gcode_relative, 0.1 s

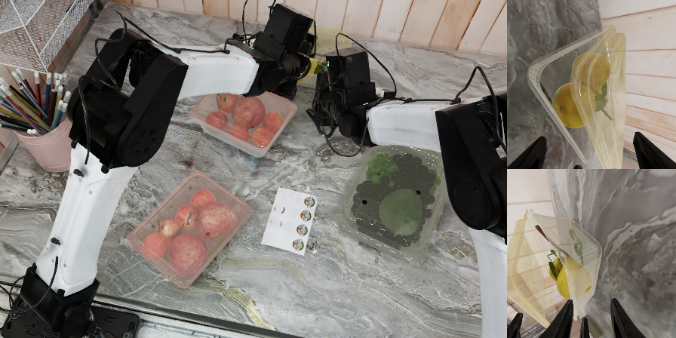R 528 -19 53, 77 27 -57, -58 -7 -81, 38. L 559 43 90, 78 -20 -59, 55 -21 80, 81. Camera -111 6 720, 53 10 -84, 19 -98 1

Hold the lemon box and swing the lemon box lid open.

T1 G91 G1 X0.0 Y0.0 Z0.0 A0.0 B0.0 C0.0 S38.1
T2 G91 G1 X0.0 Y0.0 Z0.0 A0.1 B0.1 C-0.1 S81.8
